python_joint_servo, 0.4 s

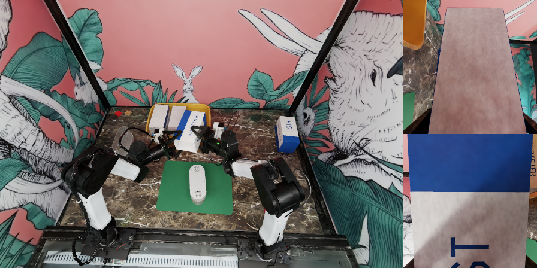R joints 27 105 50 49 -30 84, 405 -3 197, 54 83 -9, -1 -10 -100, 79. L joints -21 106 35 78 35 -97, 376 57 188, 56 -83 9, 2 11 99, 94. Camera -106 -73 878, 60 5 -80, 8 -100 0
right.servo_j([0.468, 1.828, 0.872, 0.856, -0.531, 1.464])
right.gripper.move(0.079)
left.servo_j([-0.359, 1.856, 0.606, 1.354, 0.605, -1.685])
left.gripper.move(0.094)

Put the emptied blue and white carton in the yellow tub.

right.servo_j([0.464, 1.833, 0.873, 0.857, -0.534, 1.463])
right.gripper.move(0.075)
left.servo_j([-0.374, 1.871, 0.627, 1.346, 0.577, -1.682])
